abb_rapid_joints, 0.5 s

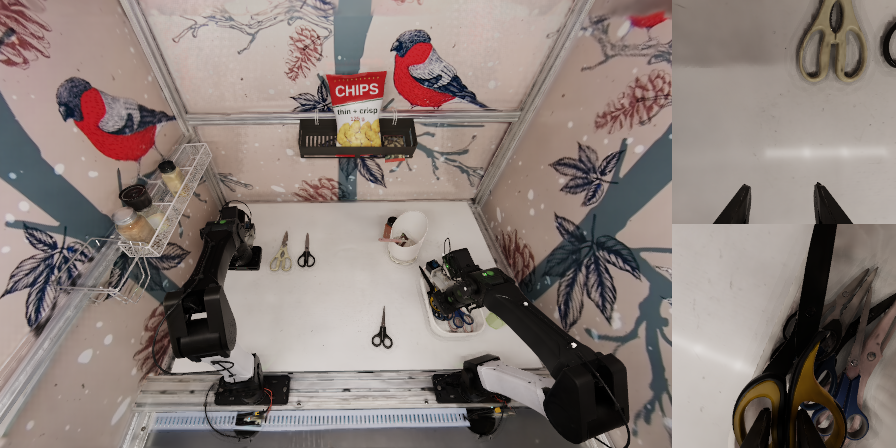R joints 15 63 45 -56 0 -11, 211 -249 100, 25 7 -97, 41 -91 4, 15. L joints 8 90 75 -63 3 9, 319 342 138, 20 0 -98, -1 -100 0, 38. Camera -148 70 883, 65 0 -76, -1 -100 0
T_ROB_R: MoveAbsJ [15.4,63.0,45.1,-56.4,0.0,-10.6], vmax, fine, tool0;
T_ROB_R: g_MoveTo 15.0;
T_ROB_L: MoveAbsJ [8.3,90.2,75.4,-63.5,3.3,8.6], vmax, fine, tool0;
T_ROB_L: g_MoveTo 37.6;

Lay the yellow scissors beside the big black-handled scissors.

T_ROB_R: MoveAbsJ [35.0,75.0,53.4,-51.3,7.3,14.6], vmax, fine, tool0;
T_ROB_R: g_MoveTo 0.0;
T_ROB_L: g_MoveTo 37.9;
